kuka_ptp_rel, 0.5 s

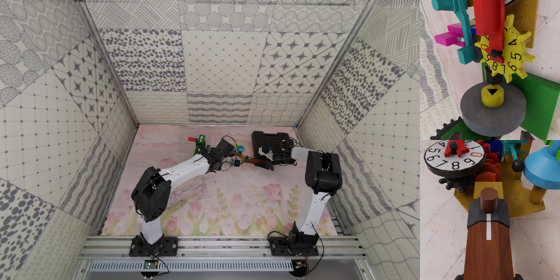R joints -7 119 74 -36 -61 -81, 404 -205 66, 18 86 -48, 98 -20 0, 32. L joints -45 104 81 -33 -26 65, 378 33 151, 66 -6 -75, -73 18 -65, 46. Camera -116 76 888, 64 -1 -77, 0 -100 2

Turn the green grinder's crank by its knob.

R: PTP_REL {A1 0.21, A2 -0.15, A3 -0.27, A4 0.48, A5 -0.07, A6 0.43}
R: GRIP(0.0)
L: GRIP(46.4)
